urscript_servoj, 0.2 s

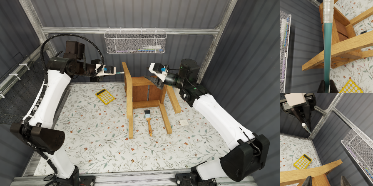R joints 20 82 80 -3 -41 -39, 370 -59 421, 49 87 -6, 73 -38 57, 38. L joints -11 102 123 -64 36 85, 409 126 386, 48 -69 -54, -71 6 -70, 5. Camera -121 -5 805, 68 -3 -73, -2 -100 2
servoj([0.3424, 1.4289, 1.3909, -0.0454, -0.7104, -0.6741]) # right
rq_move(150) # right
servoj([-0.1939, 1.7783, 2.1534, -1.1099, 0.6236, 1.4774]) # left
rq_move(241) # left

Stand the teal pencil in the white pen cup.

servoj([0.3845, 1.4615, 1.3978, 0.0199, -0.7721, -0.6910]) # right
rq_move(147) # right
servoj([-0.2272, 1.8135, 2.1774, -1.0530, 0.6844, 1.4775]) # left
rq_move(255) # left
